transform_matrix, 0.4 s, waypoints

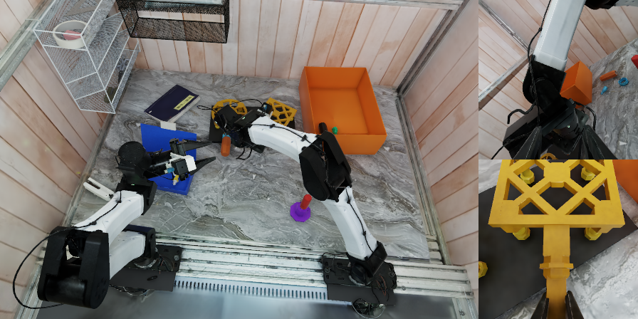R 412 -2 66, 58 -30 -76, -47 -88 -1, 15. L 226 135 245, 34 -94 6, -67 -29 -68, 35. Camera -186 33 894, 52 3 -85, 7 -100 1
right matrix: 0.667 -0.467 0.580 0.412 -0.359 -0.884 -0.299 -0.002 0.652 -0.009 -0.758 0.066; gripper: 0.015
left matrix: -0.659 -0.671 0.340 0.226 -0.193 -0.285 -0.939 0.135 0.727 -0.684 0.058 0.245; gripper: 0.035

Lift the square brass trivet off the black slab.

right matrix: 0.746 -0.539 0.391 0.393 -0.630 -0.762 0.150 0.015 0.217 -0.358 -0.908 0.169; gripper: 0.000
left matrix: -0.653 -0.671 0.350 0.226 -0.198 -0.295 -0.935 0.135 0.731 -0.680 0.059 0.246; gripper: 0.036
